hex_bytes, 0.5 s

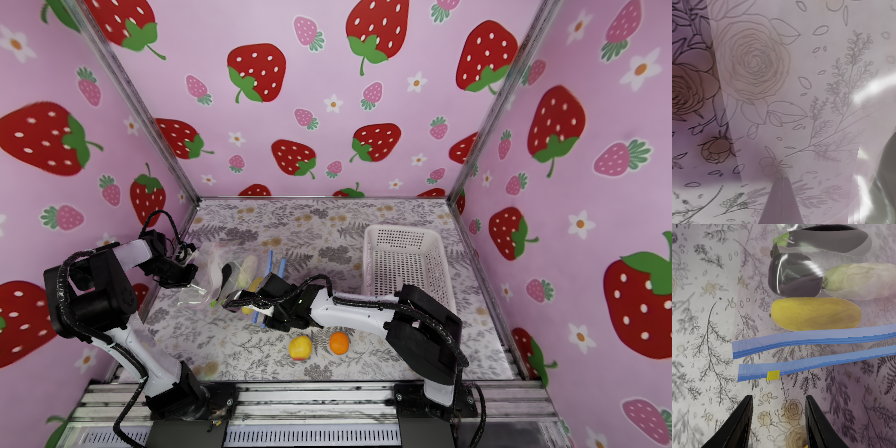R -185 706 257, -54 81 23, 20 -14 97, 41. L -482 777 376, 19 98 10, 98 -19 1, 0. Camera 796, 0 77 64, 100 0 0

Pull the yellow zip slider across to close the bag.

7777C0A4082C7FF7BA916800800800800800800FEF
